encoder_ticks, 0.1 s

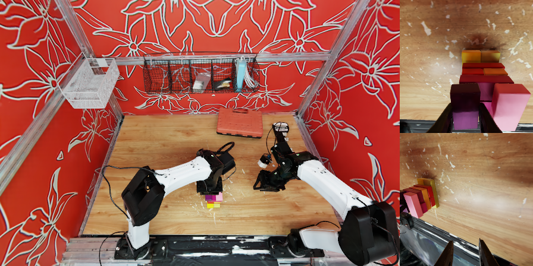R joints 13 76 52 -61 -26 14, 202 -181 114, -2 47 -88, -1 -89 -47, 32. L joints -54 108 82 -66 0 -53, 198 30 82, -2 2 -100, 0 -100 -2, 29. Camera -107 53 869, 63 1 -78, -1 -100 -2
2200,2914,2638,1352,1749,2212,32,1432,3275,2977,1302,2045,1443,29

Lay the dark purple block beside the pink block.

2200,2914,2638,1352,1749,2212,32,1429,3264,2972,1308,2047,1439,14
